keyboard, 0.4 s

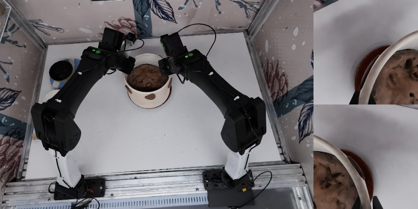R 35 684 442, -21 84 50, 94 2 35, 12. L -123 688 456, 30 84 45, 86 -4 -50, 12. Camera 840, -1 93 36, 100 1 0

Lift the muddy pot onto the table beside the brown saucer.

R> x12 L> x12
